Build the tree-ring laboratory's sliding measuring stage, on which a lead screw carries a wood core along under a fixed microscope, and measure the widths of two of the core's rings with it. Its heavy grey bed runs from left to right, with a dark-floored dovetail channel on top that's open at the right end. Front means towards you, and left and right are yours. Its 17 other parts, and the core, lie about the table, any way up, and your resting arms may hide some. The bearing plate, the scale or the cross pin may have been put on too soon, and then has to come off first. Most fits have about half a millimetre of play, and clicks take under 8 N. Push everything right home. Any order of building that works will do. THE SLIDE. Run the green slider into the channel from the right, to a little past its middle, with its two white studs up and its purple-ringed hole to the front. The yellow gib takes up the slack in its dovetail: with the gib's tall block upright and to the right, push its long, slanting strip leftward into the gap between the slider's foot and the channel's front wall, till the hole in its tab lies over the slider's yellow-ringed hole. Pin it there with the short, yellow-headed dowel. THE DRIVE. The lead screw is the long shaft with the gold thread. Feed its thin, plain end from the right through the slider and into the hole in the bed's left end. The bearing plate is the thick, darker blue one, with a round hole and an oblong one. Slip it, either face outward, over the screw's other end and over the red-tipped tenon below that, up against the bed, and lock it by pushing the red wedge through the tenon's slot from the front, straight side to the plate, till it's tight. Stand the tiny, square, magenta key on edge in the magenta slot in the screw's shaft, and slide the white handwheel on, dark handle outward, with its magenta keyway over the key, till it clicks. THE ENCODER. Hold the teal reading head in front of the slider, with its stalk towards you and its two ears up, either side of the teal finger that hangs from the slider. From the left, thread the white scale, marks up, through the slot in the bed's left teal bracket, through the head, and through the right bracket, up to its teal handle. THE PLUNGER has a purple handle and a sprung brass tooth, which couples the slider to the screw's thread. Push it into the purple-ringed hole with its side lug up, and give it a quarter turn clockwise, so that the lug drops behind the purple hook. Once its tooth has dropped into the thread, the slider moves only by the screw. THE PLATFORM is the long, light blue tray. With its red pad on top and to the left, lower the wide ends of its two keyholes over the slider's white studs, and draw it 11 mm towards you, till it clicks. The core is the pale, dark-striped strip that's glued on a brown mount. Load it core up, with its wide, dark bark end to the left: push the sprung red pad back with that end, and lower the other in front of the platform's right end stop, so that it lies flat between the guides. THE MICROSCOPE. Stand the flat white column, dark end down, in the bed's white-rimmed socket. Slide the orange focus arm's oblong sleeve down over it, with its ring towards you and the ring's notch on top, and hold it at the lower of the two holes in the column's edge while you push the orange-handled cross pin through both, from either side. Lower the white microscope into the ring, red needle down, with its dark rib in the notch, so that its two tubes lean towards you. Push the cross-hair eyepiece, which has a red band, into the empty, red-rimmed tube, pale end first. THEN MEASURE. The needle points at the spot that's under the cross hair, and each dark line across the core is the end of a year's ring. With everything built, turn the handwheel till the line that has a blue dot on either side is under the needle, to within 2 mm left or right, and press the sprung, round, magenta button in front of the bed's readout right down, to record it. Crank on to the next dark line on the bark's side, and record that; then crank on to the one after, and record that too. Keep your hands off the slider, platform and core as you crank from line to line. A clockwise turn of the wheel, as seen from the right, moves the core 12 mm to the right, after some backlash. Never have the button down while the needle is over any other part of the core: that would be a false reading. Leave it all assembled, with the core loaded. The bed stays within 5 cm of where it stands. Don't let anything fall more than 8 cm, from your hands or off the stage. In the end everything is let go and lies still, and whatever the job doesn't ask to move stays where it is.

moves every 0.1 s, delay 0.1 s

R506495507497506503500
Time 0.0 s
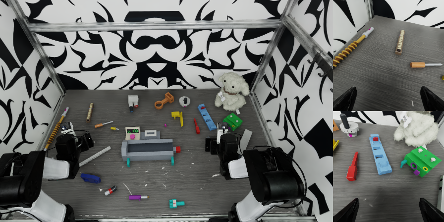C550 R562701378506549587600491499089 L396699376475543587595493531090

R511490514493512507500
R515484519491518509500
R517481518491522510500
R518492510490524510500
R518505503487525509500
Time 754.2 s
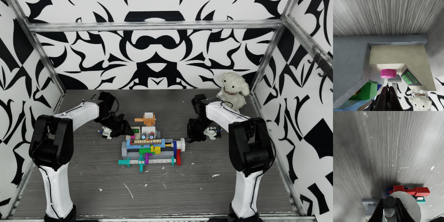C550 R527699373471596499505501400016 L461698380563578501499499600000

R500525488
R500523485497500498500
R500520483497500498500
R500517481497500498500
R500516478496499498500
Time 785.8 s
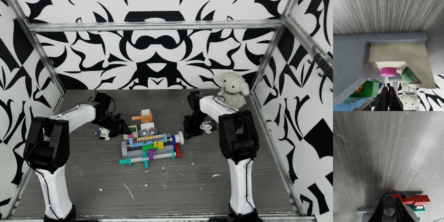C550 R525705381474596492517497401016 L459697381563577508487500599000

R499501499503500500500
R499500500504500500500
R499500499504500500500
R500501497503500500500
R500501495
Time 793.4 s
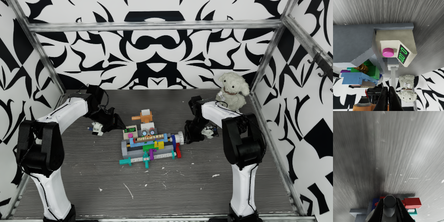C550 R526706375473596495516499401016 L454686381561579509486499599000

L502502499
L501503500
L501503500
L500504500
L500504501
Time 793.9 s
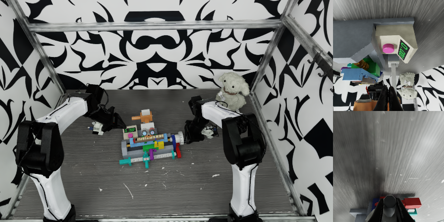C550 R526706375473596495516499401016 L454685381563577509486499599000

L500504501
L500504501
L500504501
L500504501
R500500500500500500525 L500503501
R500500500500500500525
R500500504501500500515
R501498514505501502500
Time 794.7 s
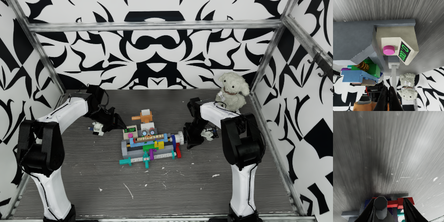C550 R525706372474596490518494402040 L454686381563578508486500599000

R501498515505502502500
R500497514505502502500
R500498513505501501500
R500498512504501501500
R500497509503501501500
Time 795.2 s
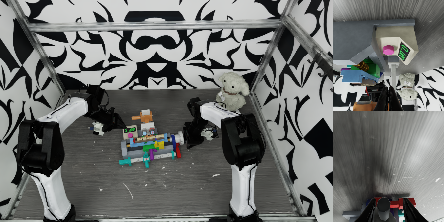C550 R525707373474596491518496402040 L454686381563577508486500599000

R499497507
R499497504
R499498501
hold
hold
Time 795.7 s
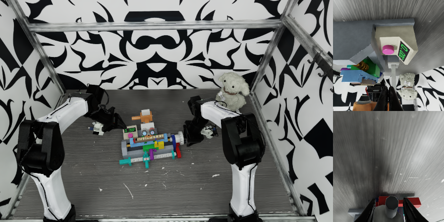C550 R525706375473596494517499402040 L454685381563577509486500599000

hold
R504495499
R507490500
R509482500
R509475499
R509469497
R509464495
R510459495
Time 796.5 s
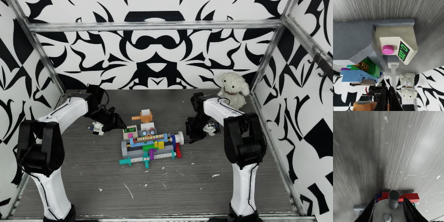C550 R528701377473596494516498401040 L454685381563577509486500599000

R510456494
R507465493
R505475491
R503485490
R502488492
